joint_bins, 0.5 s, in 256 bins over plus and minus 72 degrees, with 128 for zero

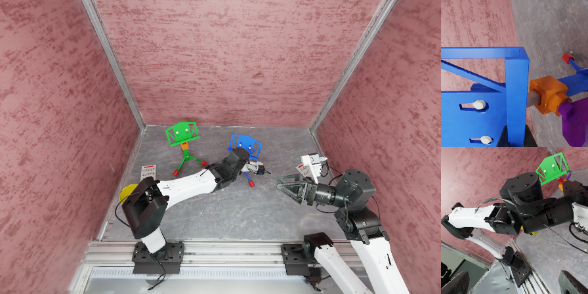R joints 10 32 46 -23 -62 38, 145 -130 361, 32 94 -9, 64 -29 -72, 85. L joints -52 96 68 0 -26 77, 360 -37 228, 83 -36 -42, -38 17 -91, 10. Camera -120 75 863, 63 -2 -78, 0 -100 3

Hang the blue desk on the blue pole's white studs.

128 128 128 128 128 128 236 128 129 129 129 128 128 0
